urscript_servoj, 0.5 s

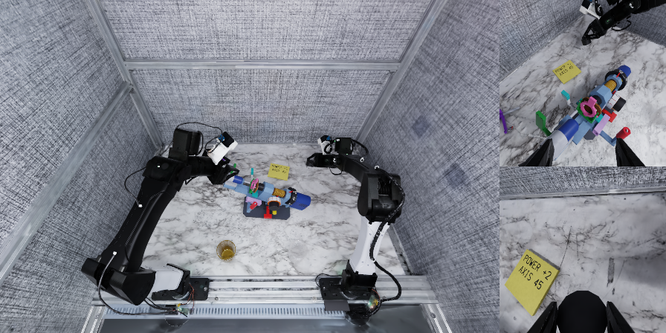R joints -4 122 88 -15 -30 0, 545 -259 99, 62 44 -65, 27 -90 -35, 41. L joints -18 77 90 -55 29 22, 300 117 348, 47 -67 -58, -81 -58 2, 53. Camera -132 55 878, 63 0 -78, 0 -100 0
servoj([-0.0729, 2.1211, 1.5399, -0.2612, -0.5170, -0.0024]) # right
rq_move(145) # right
servoj([-0.3202, 1.3403, 1.5789, -0.9674, 0.5064, 0.3757]) # left
rq_move(112) # left

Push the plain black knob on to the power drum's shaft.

servoj([0.0996, 2.2132, 1.9814, -1.1493, -0.7888, 0.0866]) # right
rq_move(180) # right
servoj([-0.9544, 1.1382, 1.1027, -0.3376, -0.5131, 0.6632]) # left
rq_move(110) # left
